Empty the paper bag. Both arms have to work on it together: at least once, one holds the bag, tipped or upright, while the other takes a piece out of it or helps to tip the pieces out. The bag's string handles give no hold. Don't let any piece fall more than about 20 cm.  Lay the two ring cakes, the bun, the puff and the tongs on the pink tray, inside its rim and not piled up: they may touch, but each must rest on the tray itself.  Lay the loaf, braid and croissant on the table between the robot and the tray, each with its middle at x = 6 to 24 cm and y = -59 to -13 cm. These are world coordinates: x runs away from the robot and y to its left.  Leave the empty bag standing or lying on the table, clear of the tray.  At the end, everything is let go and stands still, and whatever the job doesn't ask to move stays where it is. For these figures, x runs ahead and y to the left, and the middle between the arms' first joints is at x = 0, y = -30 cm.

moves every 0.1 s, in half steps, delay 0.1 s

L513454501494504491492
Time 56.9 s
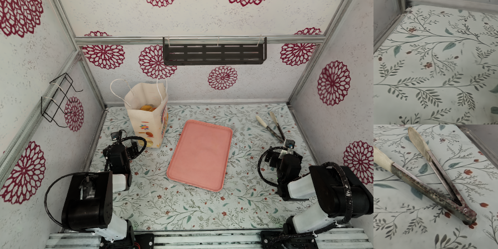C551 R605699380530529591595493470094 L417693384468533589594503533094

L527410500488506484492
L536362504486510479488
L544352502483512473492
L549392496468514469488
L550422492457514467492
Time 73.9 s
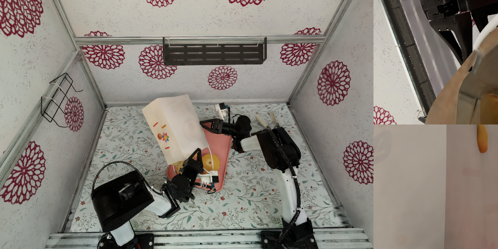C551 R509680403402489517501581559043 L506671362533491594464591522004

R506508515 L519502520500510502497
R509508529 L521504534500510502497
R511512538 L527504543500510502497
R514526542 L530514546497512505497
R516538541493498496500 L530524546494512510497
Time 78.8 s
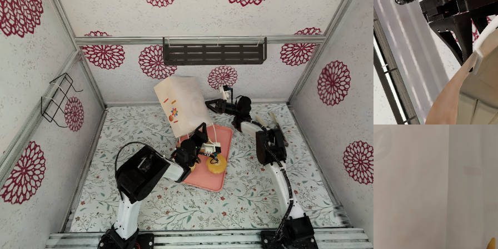C551 R518683438402489518501581559046 L514673396538493592462590522004

R598472480510502491508 L476472504502496491497
R605448482518508487500 L455462511499492488497
R599434492521512486500 L444460514495488487497
R571402503526516487500 L427460514491484490497
R544388512522520490500 L413480515484480494497
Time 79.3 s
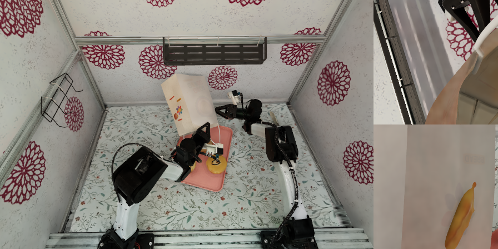C551 R531685431401495515505581559056 L518667394547490588469591527004

R529386516517524494500 L406508519475476498497
R521382518515526494500 L399532517468474504497
R517376518513530495500 L395554516463470509497
R515376521513532495500 L391554517463468509497
R515368513515532494500 L388550513459466510497
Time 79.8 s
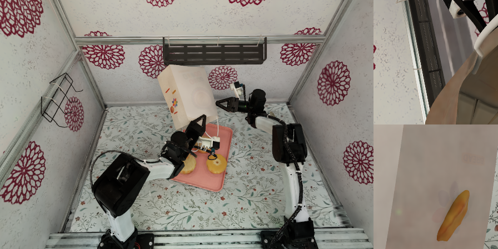C551 R529670429402498517510576564056 L512653391550486585478594528004

R518370508515534494500 L387546509455464511497
R522378507513534493500 L386546505453464511497
R523370494514536490500 L392540498446460515497
R523360484516538488500 L399538492439456519497
R524354465517540484500 L405532482432452527497
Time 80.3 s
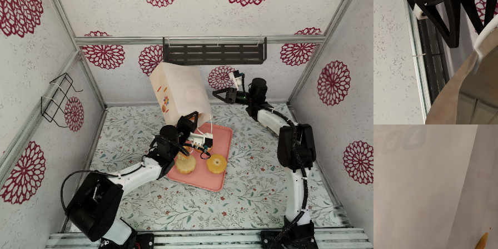C551 R524652425403501525518571568056 L504643386550495586480597517004

R528350454518540481500 L403526474432448535497
R536374452516538480500 L402560469436446542497
R542400455514536480500 L400598469440446548497
R547446482506532484500 L404630488448448548497
R548476505501528489500 L411632505457452542497
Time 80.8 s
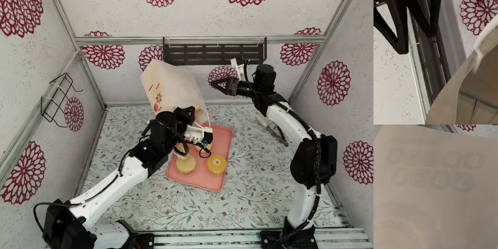C551 R520628412406506534531561573056 L500630377545515588475597497004

R548474501503528489500 L410606502465452542497
R548458478507528486500 L406590488469452543497
R548430453512528483500 L403584474471450548497
R548408437518528481500 L395580468475450549497
R555408431520528481500 L391588467476446553497
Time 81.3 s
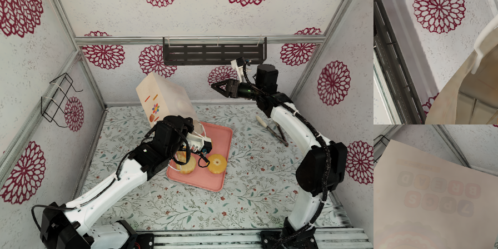C551 R521626406410515540541560569056 L498638372537532587463591483004

R559424432518528479500 L387600468478446555497
R563444437515528478500 L385610469479444559497
R557466465510526483500 L391602484482448552497
R559476463508524482500 L386614481481448556497
R553486483507524486500 L390604490484452551497
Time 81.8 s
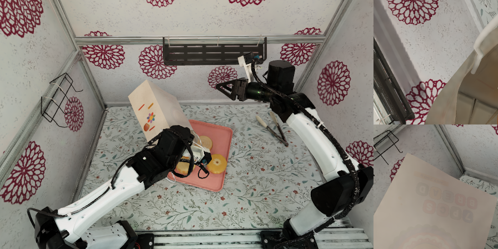C551 R524614391413519546549549572056 L495643364527539588455586475004

R555480466508524484500 L389614478483450558497
R552474475509522487500 L393598485486454553497
R556464459511522485500 L390604480487452557497
R563462447514522482500 L382612473489450563497
R558468461513520485500 L385604477490452560497
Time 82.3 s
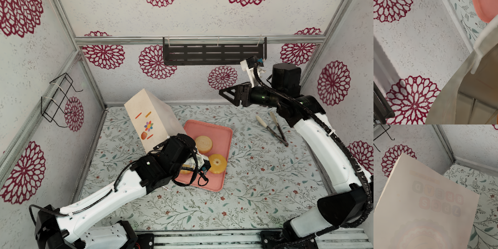C551 R526614383416527548555545571056 L493651360519546587451581468004

R562466450515520484500 L380608472491452564497
R555474472512520489500 L383588484494454559497
R557480463511520485500 L381600476493454564497
R552484477509520487500 L386588481492458562497
R558486461510520483500 L391592477497460565497
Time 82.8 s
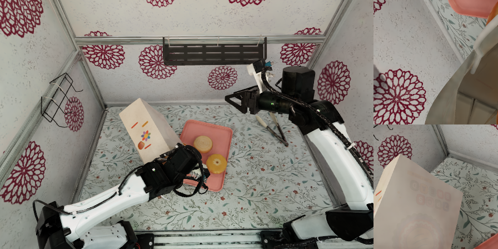C551 R530610373419530551559538572056 L490658355509549587448577463004

R567486446512520481500 L399594475502462567497
R573486435513520478500 L403598474505464571497
R576488426515520476500 L409594475509466570497
R576494426512520474500 L414586478510468567497
R576504432510520475500 L421578478511472563497
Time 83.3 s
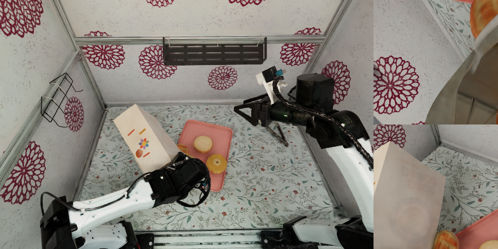C551 R536608359423535553563528572056 L490665351500546589444574462004

R579514435510520473500 L412558487520470563497
R581518437510520473500 L403538493528466563497
R581520437510518473500 L403528497530466563497
R581522437509518471500 L403524499530466563497
R581524437509518471500 L402520502530468565497
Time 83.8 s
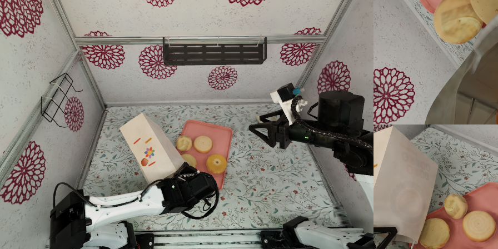C551 R545610344429542556567516573056 L493673347499546589441572462004

R580528439507518471500 L400516502531470567497
R578528440507516471500 L399514500531470567497
R573528445506516474500 L400512502531472567497
R567526455506516476500 L400510502531472567497
R561520462507516480500 L398506504531474567497
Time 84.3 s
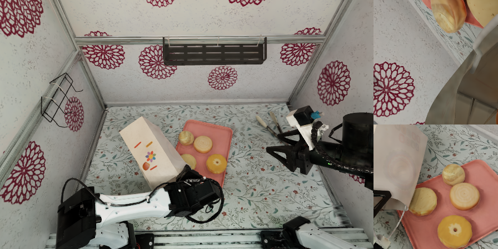C551 R554613329435549559568503573056 L494676345495542591442572463004

R552516477506516482500 L398504504529474567497
R543510491505516486500 L400506502532474570497
R535504500504516491500 L403508499534474572497
R530496505507518494500 L406510496537476573497
R529492507507518496500 L408512496535476574497
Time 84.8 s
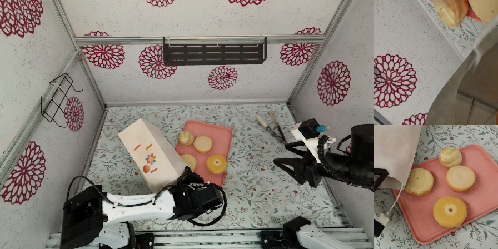C551 R558616324438553558568499574056 L494677344492537593441573466004

R529490507508518498500 L408514496535478574497
R529490509508518498500 L410514495533480574497
R524490506508516498500 L409512498528482571497
R517490502506510499500 L411512499525484570497
R509492502504506501500 L415514496524486572497
